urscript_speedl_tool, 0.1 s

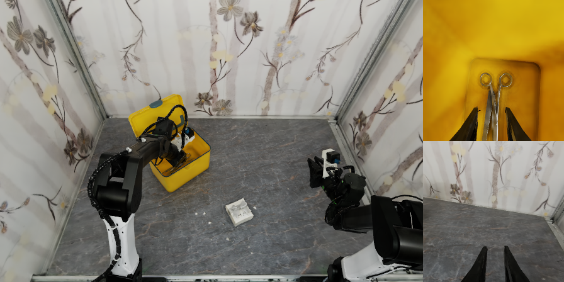R 379 733 524, -24 12 96, 97 -3 24, 23. L -113 819 601, 33 86 39, 71 5 -71, 35. Camera 879, 1 77 64, 100 -1 0

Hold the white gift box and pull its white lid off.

speedl(in_tool([0.000, 0.000, 0.000, 0.00, 0.00, 0.00]), a=5) # right
rq_move(196) # right
speedl(in_tool([0.140, -0.007, -0.189, 0.26, 0.41, 0.03]), a=5) # left
rq_move(158) # left
